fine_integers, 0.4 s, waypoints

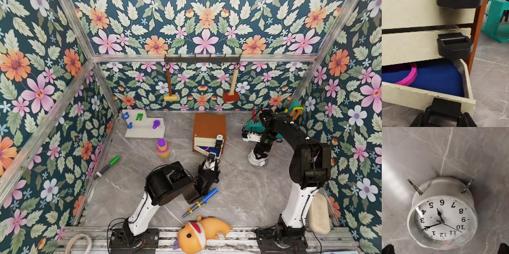R 383 -292 88, 0 0 -100, 87 -50 0, 92. L 344 -41 49, 92 -32 -23, -33 -94 1, 35. Camera -119 66 889, 64 1 -77, 0 -100 -1
38253,-29154,8817,27200,15699,21,9247,34448,-4069,4939,22762,-3821,18004,3516

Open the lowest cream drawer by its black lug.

38235,-29151,8804,27198,15699,27,9296,32059,-721,5014,21268,-7625,15595,3062
